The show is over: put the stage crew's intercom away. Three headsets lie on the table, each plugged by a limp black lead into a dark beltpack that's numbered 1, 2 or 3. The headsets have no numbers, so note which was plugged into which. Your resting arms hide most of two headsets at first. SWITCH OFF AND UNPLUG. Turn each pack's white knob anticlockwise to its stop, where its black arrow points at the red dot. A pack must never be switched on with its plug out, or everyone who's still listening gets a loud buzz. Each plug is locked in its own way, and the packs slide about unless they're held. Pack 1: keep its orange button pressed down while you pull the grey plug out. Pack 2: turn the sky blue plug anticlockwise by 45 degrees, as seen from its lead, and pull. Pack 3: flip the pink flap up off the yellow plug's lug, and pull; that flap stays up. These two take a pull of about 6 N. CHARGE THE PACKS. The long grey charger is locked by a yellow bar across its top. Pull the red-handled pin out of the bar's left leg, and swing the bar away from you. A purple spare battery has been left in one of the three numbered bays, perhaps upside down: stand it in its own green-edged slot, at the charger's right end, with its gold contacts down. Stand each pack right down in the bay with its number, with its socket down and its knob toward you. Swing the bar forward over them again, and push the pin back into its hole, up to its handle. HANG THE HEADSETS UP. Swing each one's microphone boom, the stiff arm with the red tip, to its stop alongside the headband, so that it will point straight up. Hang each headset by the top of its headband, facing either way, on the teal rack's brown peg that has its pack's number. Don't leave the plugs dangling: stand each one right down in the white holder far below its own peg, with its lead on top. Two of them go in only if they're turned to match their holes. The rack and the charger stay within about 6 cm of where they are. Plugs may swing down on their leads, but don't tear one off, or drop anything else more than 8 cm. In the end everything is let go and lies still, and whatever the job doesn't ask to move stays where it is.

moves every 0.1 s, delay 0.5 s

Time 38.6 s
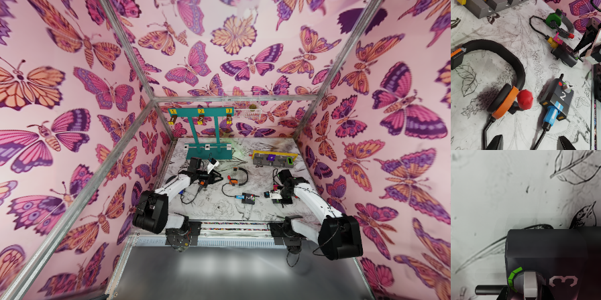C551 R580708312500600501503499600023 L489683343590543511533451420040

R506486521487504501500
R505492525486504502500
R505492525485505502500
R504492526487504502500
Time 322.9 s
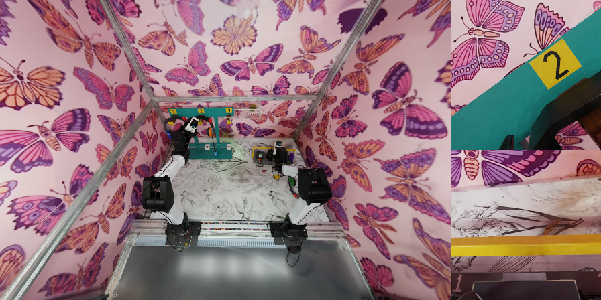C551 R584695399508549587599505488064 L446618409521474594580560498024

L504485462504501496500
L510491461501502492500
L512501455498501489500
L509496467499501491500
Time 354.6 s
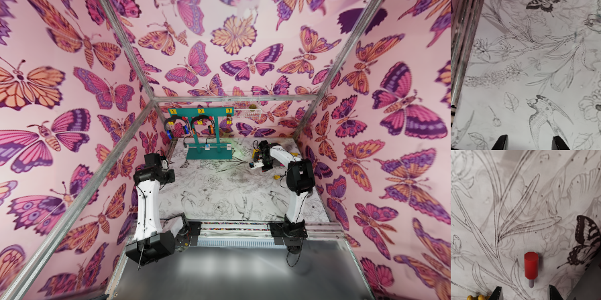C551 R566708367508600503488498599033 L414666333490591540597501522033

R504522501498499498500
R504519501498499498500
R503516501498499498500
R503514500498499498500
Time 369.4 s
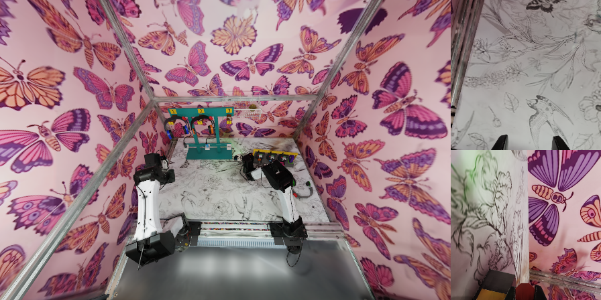C551 R545706404528523593503403523013 L414666333490591540597501522033

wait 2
R501499500500500499520
R501500500500500499520
R501499500500500499516
R497501501
R495502501
R495502501
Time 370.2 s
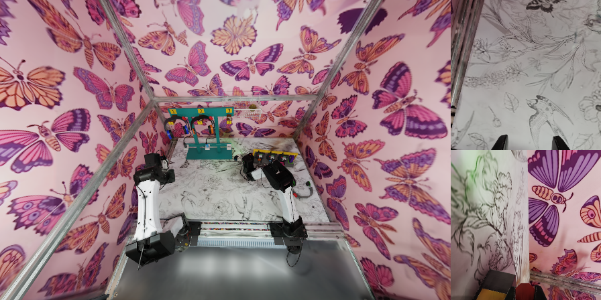C551 R545706404528523593503403523015 L414666333490591540597501522033

R492500492
R490498484
R491497479
R491495484
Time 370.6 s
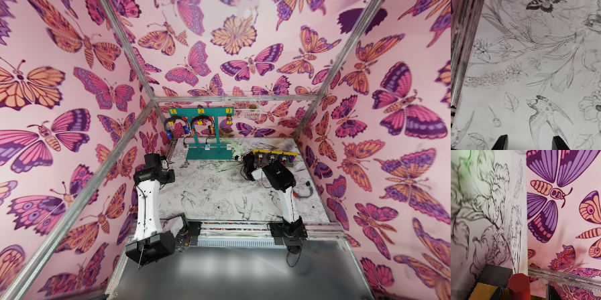C551 R547705403530522593502403523031 L414666333490591540597501522033

R492495487501500503500
R494497488
R495499487
R494499488
R495500488
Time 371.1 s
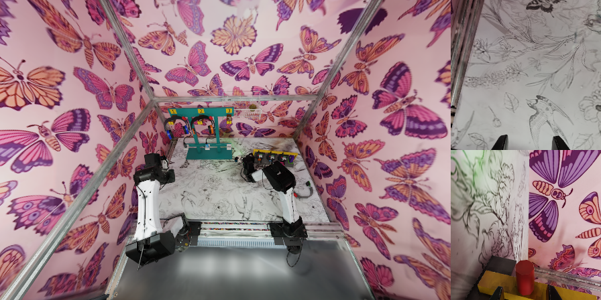C551 R544704399528523593501403524031 L414666333490591540597501522033

R496500489
R496500488500500501500
R496500490
R497501493
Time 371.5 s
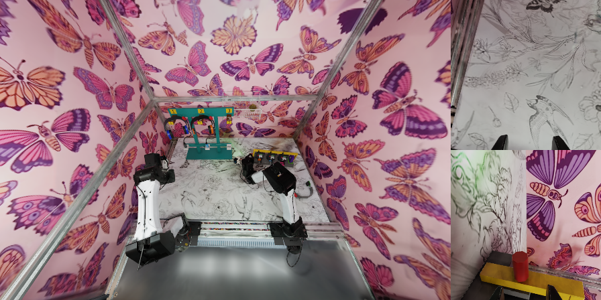C551 R543703396528522593502403523031 L414666333490591540597501522033

R498501496
R498501497
R498501497
R498501498
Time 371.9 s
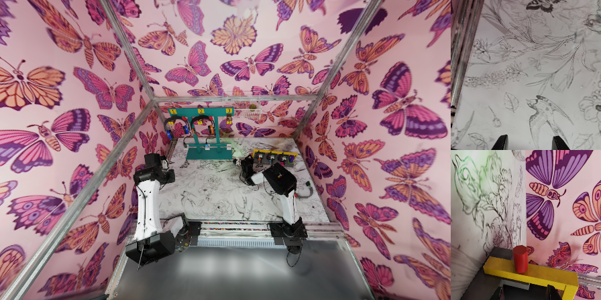C551 R542702393528522593501403523031 L414666333490591540597501522033

R498501498
R499501499
hold
hold
hold
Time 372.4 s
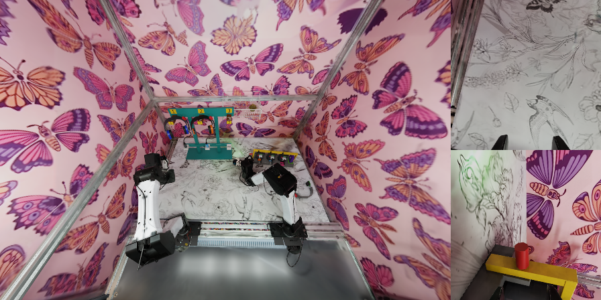C551 R542702393528522593502403523031 L414666333490591540597501522033

R512495492496501503500
R524490485493502505500
R534485480490502507500
R526490487492501506500
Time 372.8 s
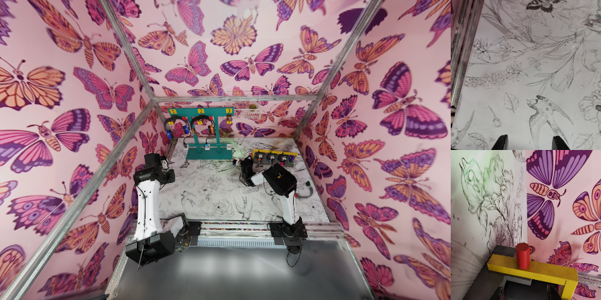C551 R542703392528522593503403523031 L414666333490591540597501522033

R528501485489502505500
R529512481485502505500
R535513474482502506500
R529509481486502505500
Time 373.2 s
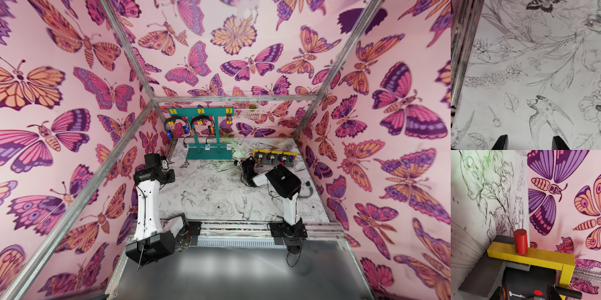C551 R546697388528526593508403525031 L414666333490591540597501522033

R528509480486503506500
R529515477484504507500
R535517472482505508500
R539513471482507509500
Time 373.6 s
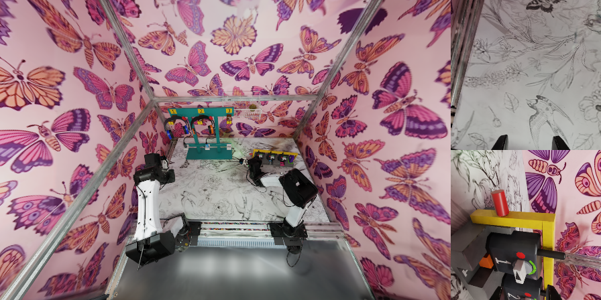C551 R556693382529534589516406531031 L414666333490591540597501522033

R538514470481508510500
R534517471481507509500
R534520469481508510500
R534519468481509511500
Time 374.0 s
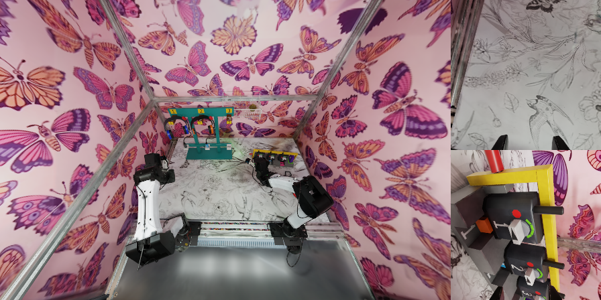C551 R565691376531544584527411536031 L414666333490591540597501522033

R528517471483508510500
R529516470482510511500
R529514470482512513500
R522510477486510511500
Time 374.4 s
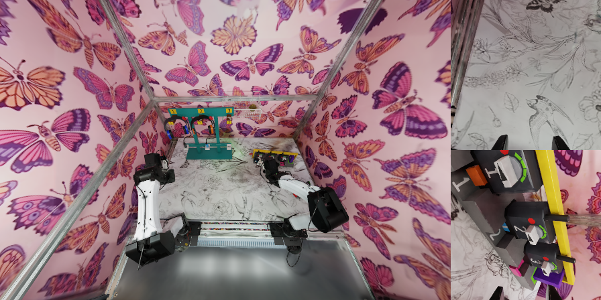C551 R579690368534557575542420542031 L414666333490591540597501522033

R521506478488511512500
R521505477488513513500
R526504475488517514500
R528503474488520515500
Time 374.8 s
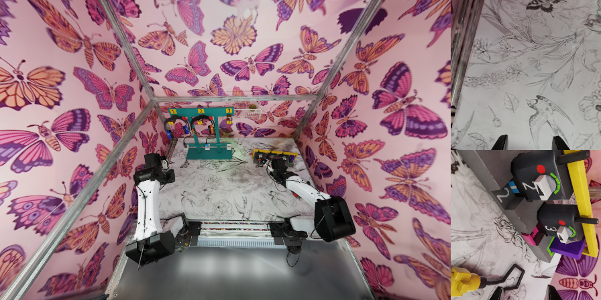C551 R588693361537568564554429545031 L414666333490591540597501522033

R526505473489520516500
R525505473489520516500
R523506473489520516500
R522505474489520516500
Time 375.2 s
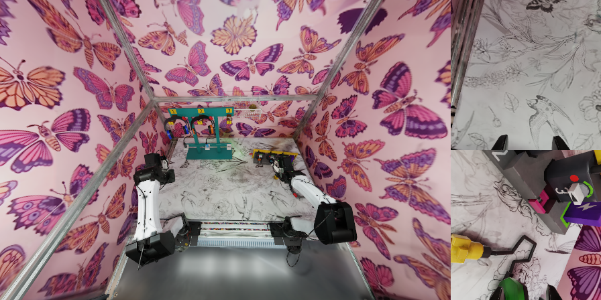C551 R597693355538576552568439540031 L414666333490591540597501522033

R521507474489521517500
R520509474489521517500
R519511474489521518500
R518510475490521518500
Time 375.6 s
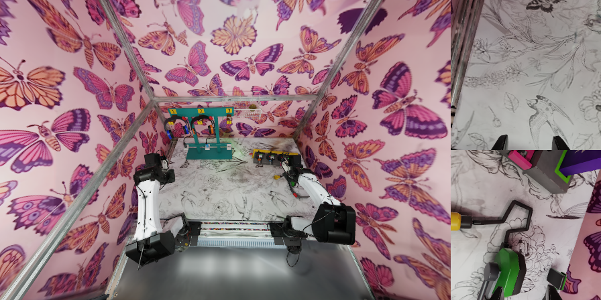C551 R607692348538584539583451525031 L414666333490591540597501522033

R518509476490521518500
R516509476491521518500
R515510476491521518500
R515511476492521518500
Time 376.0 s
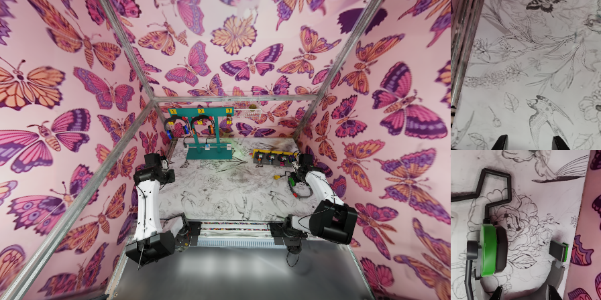C551 R616692341535590526593463505031 L414666333490591540597501522033

R514512477493522518500
R514512478493522518500
R512513480494520518500
R509513483495518516500
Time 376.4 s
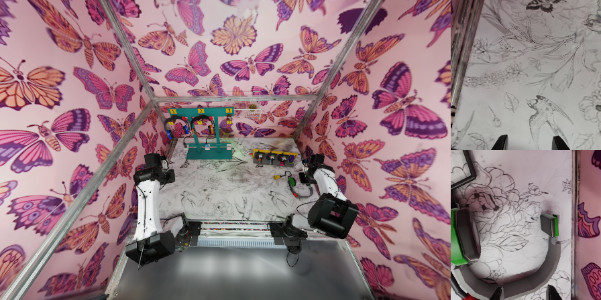C551 R625693335528595515595474483031 L414666333490591540597501522033

R505513485496515515500
R498509489496509512500
R498508492497508512500
R498507492497507511500
